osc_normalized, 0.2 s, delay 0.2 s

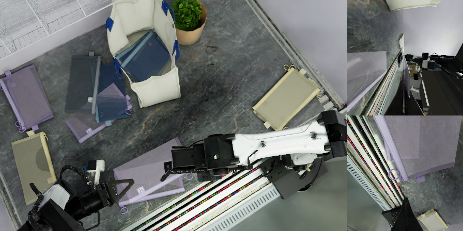R 126 -26 135, 1 5 -100, 93 -38 -1, 0. L 192 190 115, -5 -99 -13, 2 -13 99, 3. Camera 102 87 1010, 22 -13 -97, -51 -86 0

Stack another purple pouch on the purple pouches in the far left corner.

[0.000, 0.002, -0.001, 0.000, 0.000, 0.000, 1.00, -0.003, 0.000, -0.001, -0.004, 0.005, -0.007, 1.00]
